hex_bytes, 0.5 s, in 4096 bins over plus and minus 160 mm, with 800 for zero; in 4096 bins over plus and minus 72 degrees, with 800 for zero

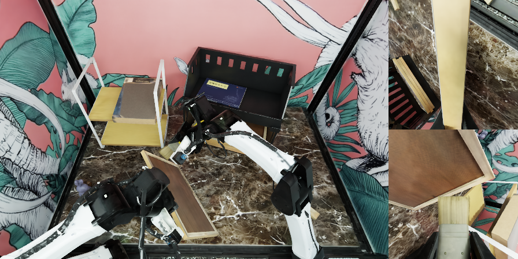R -63 666 471, -69 71 10, -65 -68 36, 37. L -61 683 252, 49 83 25, -73 55 -41, 14. Camera 880, 0 77 63, 100 0 0

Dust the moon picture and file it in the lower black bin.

7FF8097FB805802803FFF800800800800800800FFF
